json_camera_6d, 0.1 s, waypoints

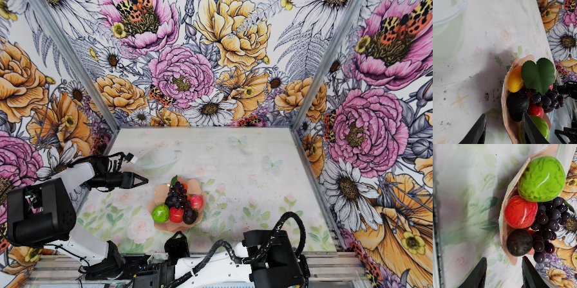R -133 345 622, -14 -11 98, -15 -98 -13, 39. L -319 164 757, 82 17 55, 58 -19 -79, 41. Camera 797, 0 -64 -76
{"right": {"position": [-0.133, 0.345, 0.622], "rotation": [-0.978, 0.171, -0.123, -0.155, -0.979, -0.132], "gripper": 0.039}, "left": {"position": [-0.319, 0.164, 0.757], "rotation": [0.028, -0.966, 0.256, 0.575, -0.194, -0.795], "gripper": 0.041}}

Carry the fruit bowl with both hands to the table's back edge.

{"right": {"position": [-0.133, 0.347, 0.628], "rotation": [-0.979, 0.160, -0.126, -0.146, -0.982, -0.119], "gripper": 0.040}, "left": {"position": [-0.313, 0.168, 0.760], "rotation": [0.031, -0.965, 0.260, 0.579, -0.195, -0.792], "gripper": 0.040}}
